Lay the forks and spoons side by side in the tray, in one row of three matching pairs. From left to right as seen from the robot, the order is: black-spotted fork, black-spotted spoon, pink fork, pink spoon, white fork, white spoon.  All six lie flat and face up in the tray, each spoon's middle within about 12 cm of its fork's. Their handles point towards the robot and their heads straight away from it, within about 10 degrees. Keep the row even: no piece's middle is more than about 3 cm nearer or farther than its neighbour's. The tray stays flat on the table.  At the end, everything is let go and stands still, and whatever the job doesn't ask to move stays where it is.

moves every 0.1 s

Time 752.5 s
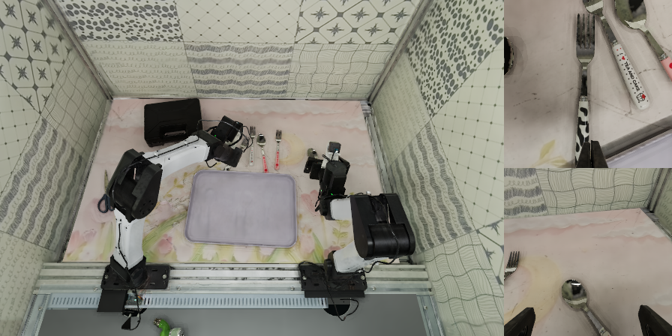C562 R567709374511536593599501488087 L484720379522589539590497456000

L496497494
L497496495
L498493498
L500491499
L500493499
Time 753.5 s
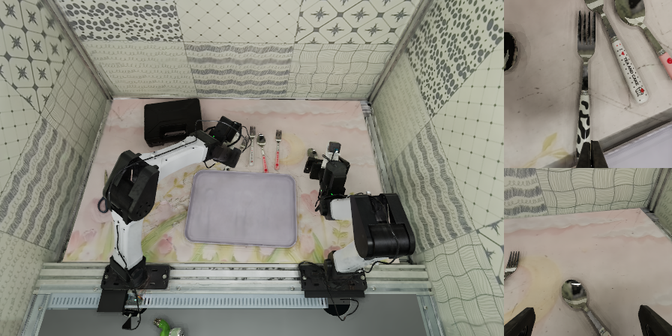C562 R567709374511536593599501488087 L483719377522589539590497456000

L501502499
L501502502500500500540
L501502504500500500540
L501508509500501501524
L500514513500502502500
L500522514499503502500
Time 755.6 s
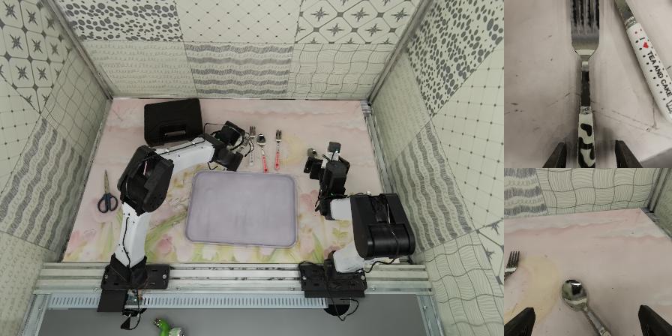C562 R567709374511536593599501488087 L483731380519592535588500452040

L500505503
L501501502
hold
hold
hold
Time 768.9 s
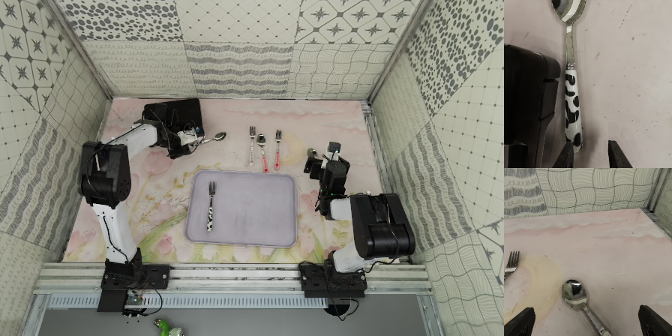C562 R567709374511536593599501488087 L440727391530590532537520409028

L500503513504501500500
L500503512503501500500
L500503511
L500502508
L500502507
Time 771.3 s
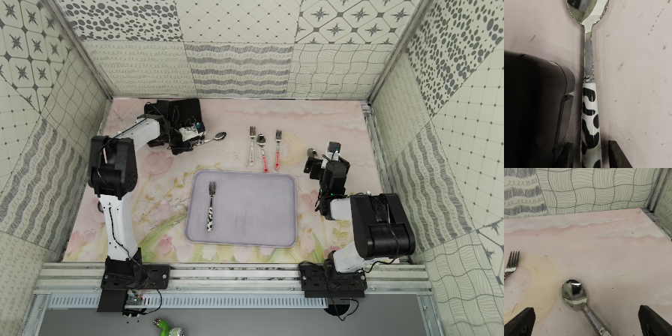C562 R567709374511536593599501488087 L441731397535590527539512409028

L501506487487492495472
L502505488487491495472
L502505491490492496485
L501505491492494497485
L499505492494496499485
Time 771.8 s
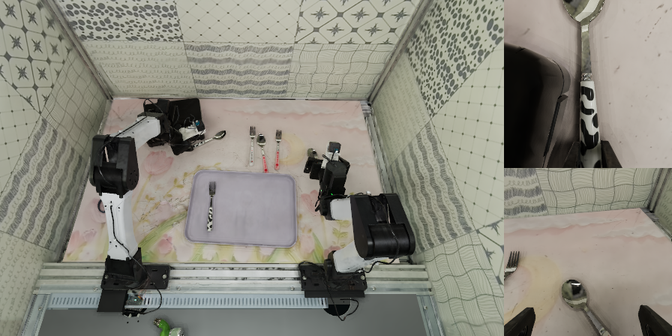C562 R567709374511536593599501488087 L442731396537590522545503411016

L499504493495497499490
L499504493496498499490
L499504494496498500490
L499504494496498500490
L499504495497499500490
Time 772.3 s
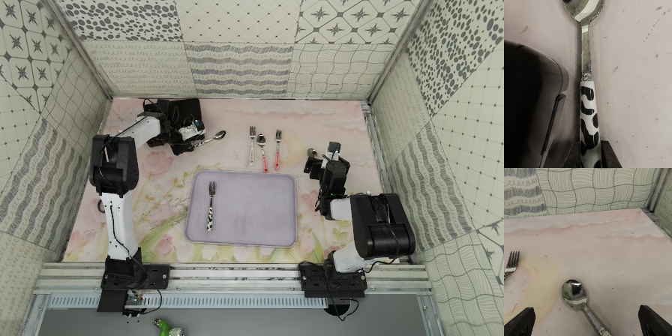C562 R567709374511536593599501488087 L442731395538590521547501412016

L499504495
L499504496
L499504496
L498504496
L499504497
L499504497
L499504497
L499504497
L499504497
L499504497
L499504497
L499503497
L499503497
L499503497
L499503497
L499503497
L499500496
L500498494
L501491492
L502484489
L502474490501500501490
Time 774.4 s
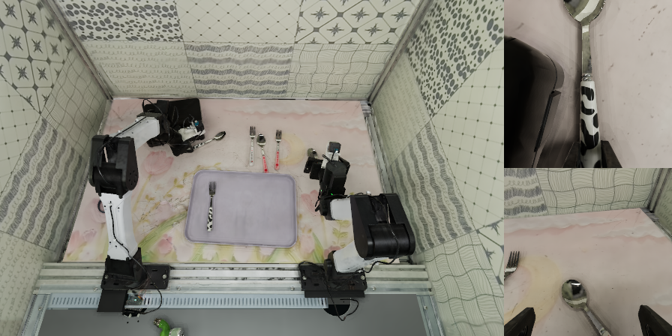C562 R567709374511536593599501488087 L442731393538590519547498412016

L500464493504499501490
L505455490506495500490
L510447488508491500490
L517447484510487499490
L523448486513484498490
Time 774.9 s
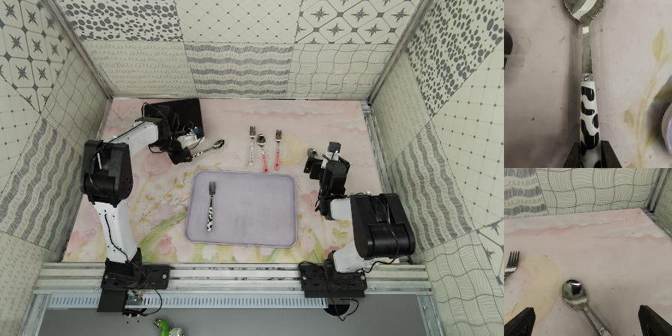C562 R567709374511536593599501488087 L443728379534593513554492416016

L525455487514482497490
L525460491515480496490
L525463494516479495490
L525464495516478495490
L526464496517478495490
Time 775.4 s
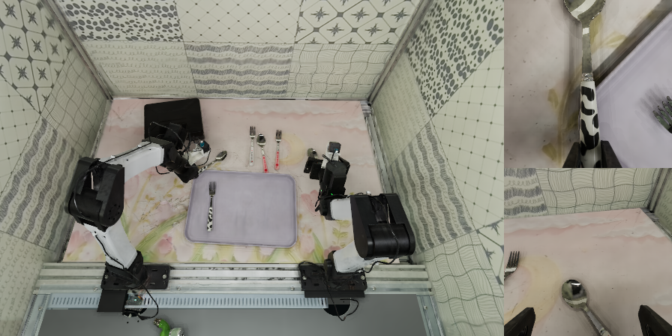C562 R567709374511536593599501488087 L450727361528595517569493428016

L526464496517478494490
L526465496517477493490
L526465495516477493490
L528466495516477492490
L528467492515477492490
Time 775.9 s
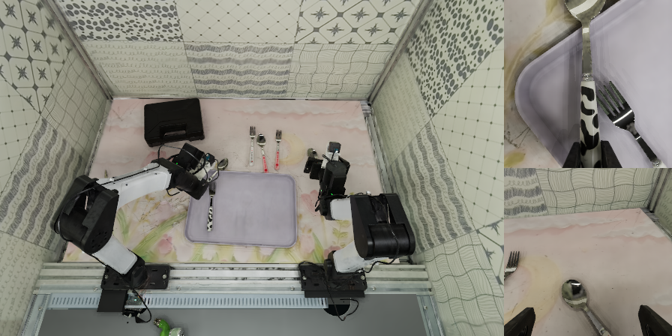C562 R567709374511536593599501488087 L458726347521595525583497445016

L528470490514476492490
L527471487513476491490
L526473485512475491490
L526473484512475491490
L527473485512475490490
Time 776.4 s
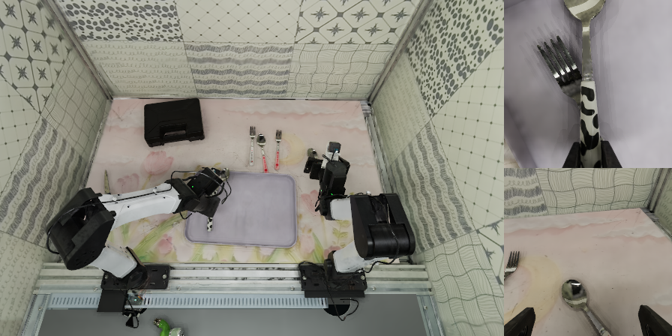C562 R567709374511536593599501488087 L466726332512594531593500463016

L527473484512474489490
L526476483511474489490
L525478484511475489490
L521479494510479489490
L519486499510481490490
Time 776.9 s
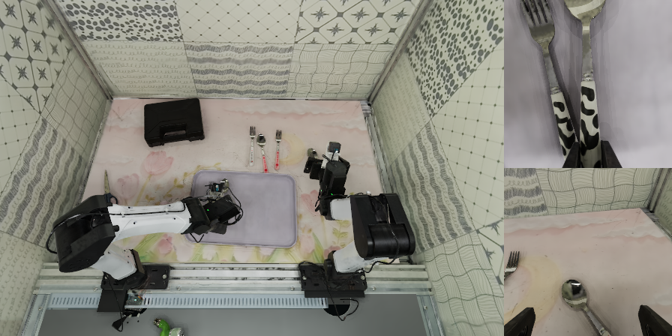C562 R567709374511536593599501488087 L471726320506593536599500483016

L520489503509484491490
L521491503509487492490
L523489503508490491490
L523483508509492490490
L522485509507494491490
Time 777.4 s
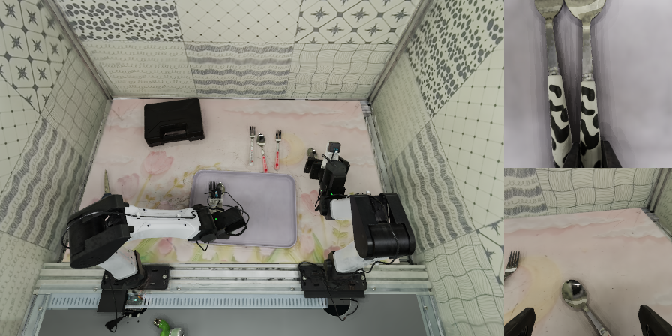C562 R567709374511536593599501488087 L472730317499592538600503495016

L520487510506496492490
L520490510505497494490
L519492508504499494490
L519494507503499494490
L517497506502499495490
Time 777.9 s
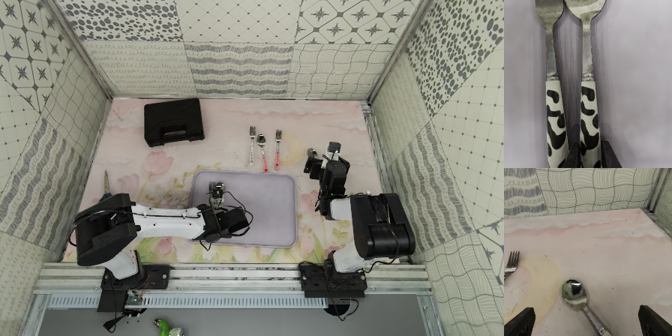C562 R567709374511536593599501488087 L473731318496591540600505498016

L517497505502500494490
L516497504501500494490
L515496502501500493490
L516496502501500493490
L516496502501500493490
L516497502501500493490
L516497502501500493490
L516497502501500493490
L516496502501500493490
L516492501501500493490
L516488499501500493490
L516489499501500493490
L515490499500500493490
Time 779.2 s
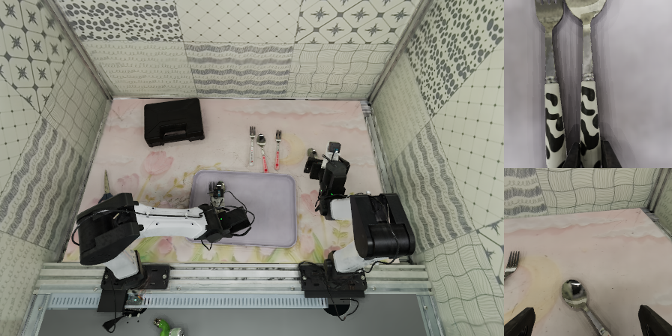C562 R567709374511536593599501488087 L473731319495591541600506498016

L515493500501500493490
L515496500501500493490
L515496500501500493490
L515496500501500493490
L516496500500500493490
L515496500500500493490
L515496500500501493490
L515496500501500493490
L515495500501500493490
L515495500501500493490
L515490500500501493490
L515485500500501493490
L515482500500501493490
L515479500501500493490
L516479501501500493490
L517480502502500492490
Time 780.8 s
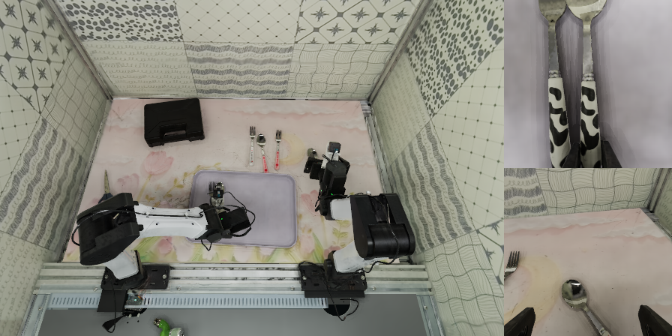C562 R567709374511536593599501488087 L472731318493592539600508498016

L518480504503500491490
L519480504503500491490
L519480505503500491490
L519480505503500491490
L519482505504500491490
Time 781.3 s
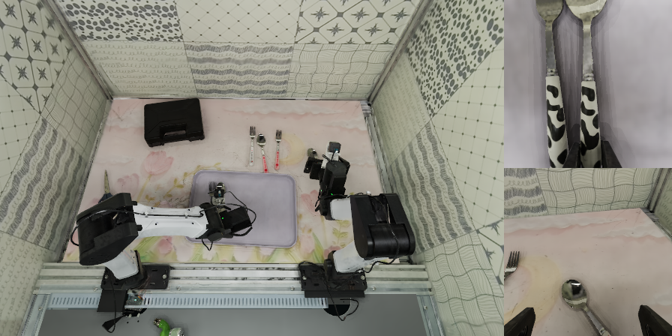C562 R567709374511536593599501488087 L474729317495592539600506498016

L515485505504500492490
L510490504503500494490
L505495504502500497490
L503498503
L502499503
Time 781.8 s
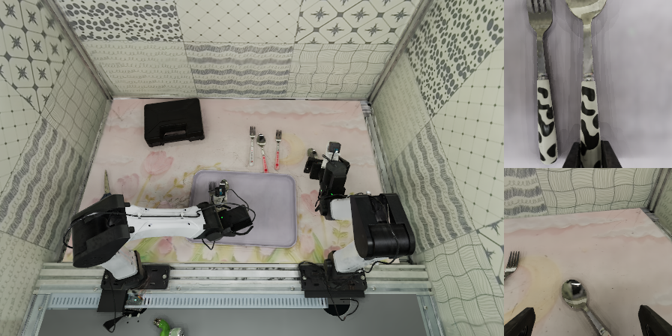C562 R567709374511536593599501488087 L477726318500591540600500498016

L501500503
L500500502
hold
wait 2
L499504501
L499507502
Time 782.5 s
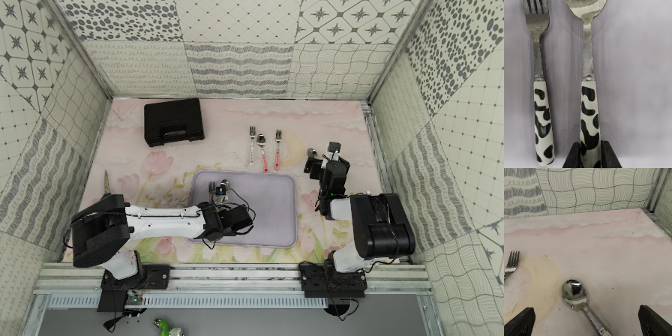C562 R567709374511536593599501488087 L477726318502591541600499498016

L499509501
L497512500
L495515499
L493517498499500504490
L492518498499500504490
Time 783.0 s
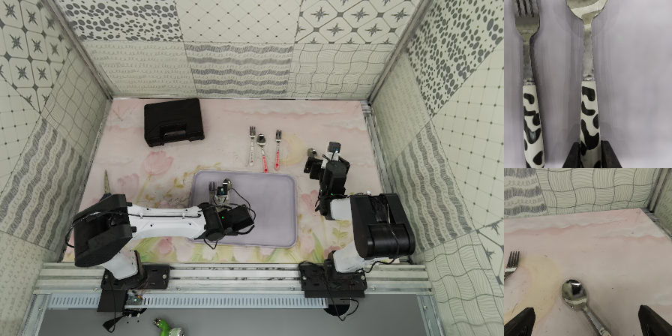C562 R567709374511536593599501488087 L479727319504591542600496498016

L492515498499500504490
L491513498499500504490
L491511498499500504490
L491511497499501505490
L490511497499500505490
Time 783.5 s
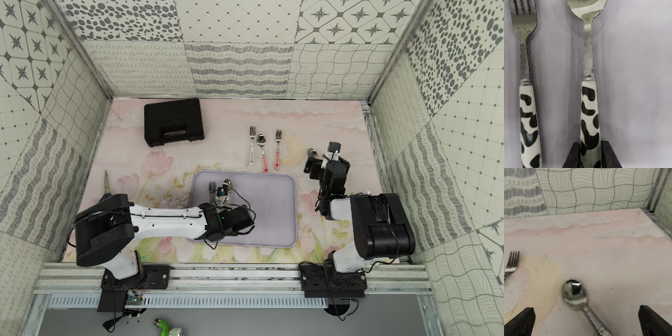C562 R567709374511536593599501488087 L479727319504591542600496498016

L490511497499500505490
L491510497499501504490
L494506499
L498502500
hold
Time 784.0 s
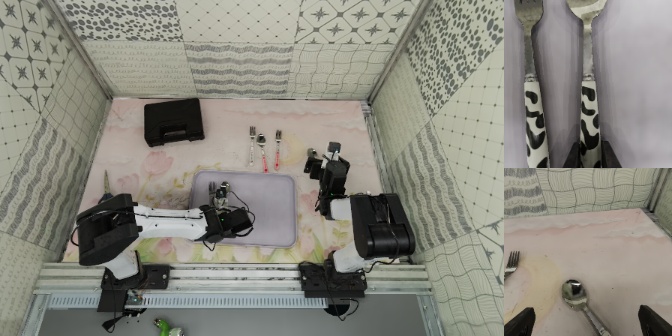C562 R567709374511536593599501488087 L477730318501591541600500497016

hold
hold
hold
R503502497494495498460 L500500500500500500519
R507503493488490497460 L500500500500499500519
R509503491483485496473 L500490500501499497516
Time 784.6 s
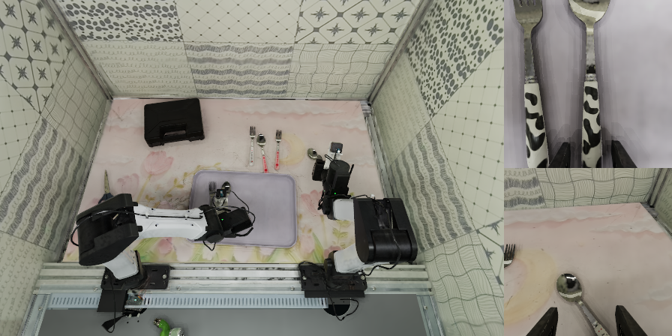C562 R569709373509541591600499491046 L477730318501591542600500497033

R506503491481481495492 L501481500502499493500
R501510488478478495500 L494471502503501493500
R498517483475477495500 L487463503502502493500
R498518481474477496500 L476466506501504497500
R498515480474477496500 L467474506499505501500
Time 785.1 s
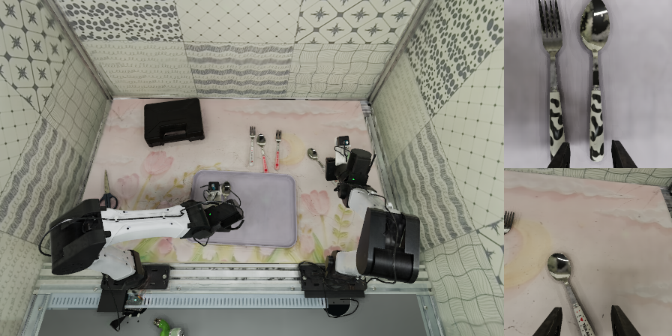C562 R575709371496560580599492511041 L473719322509588546600492497034

R499513480475477497500 L461483504497507504500
R499515478474477497500 L461487501496509504500
R499519475473477497500 L463489500496510503500
R499520473473477498500 L464490500496511502500
R499518473473478498500 L465491501496511502500
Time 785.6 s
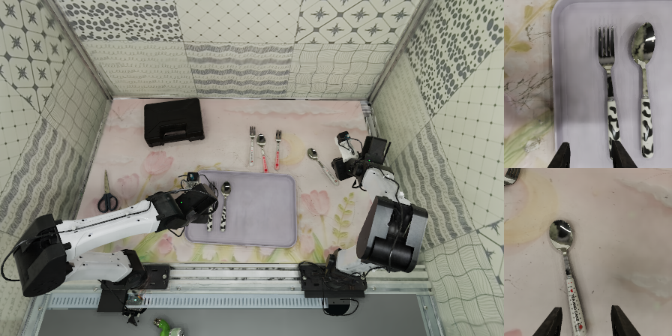C562 R579711368485580559593491535041 L456713326505589545600497493034

R500516473474478498500 L467491501496512502500
R496513477480483500500 L481494497496511501500
R496516478484487502500 L484495497496511500500
R496518480487490502500 L485496497496510500500
R498518485489492502500 L483495498496509499500
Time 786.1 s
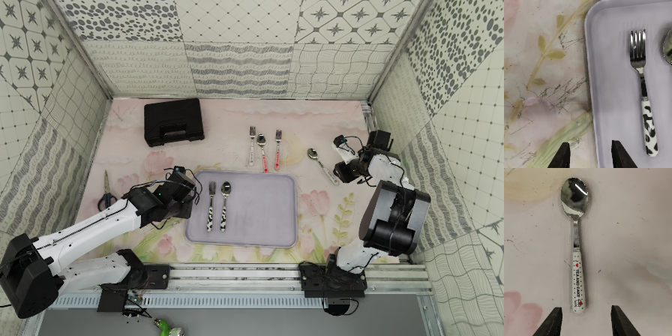C562 R581716363480590539586497551041 L444711329505590543599501487034

R497511490493494502500 L491495497497508498500
R497505493495496502500 L495496496498508498500
R497501495497498502500 L497497496498507498500
R498501496497499503500 L495496497498506497500
R498501496497499503500 L496496497499505497500
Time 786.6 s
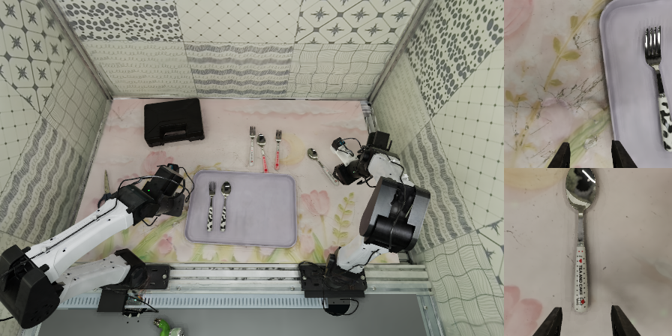C562 R581718362479591536585498553041 L439710330504591541599503483034

R497501496497499503500 L498496497499505496500
R497501496497499503500 L499496497499505496500
R496501496498499503500 L498496498499505496500
R497500498 L500496497499505496500
R498500499 L503496497499505496500
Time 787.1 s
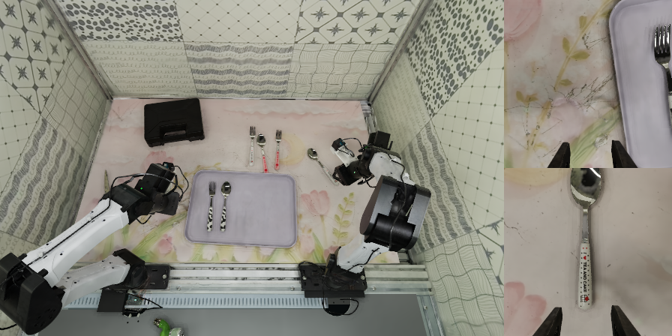C562 R580718361477591534584501554041 L435709330505591541598503481034

L506497496499504496500
L507497497500503496500
L507496498500502495500
L507496498500502495500
L506497498500502496500
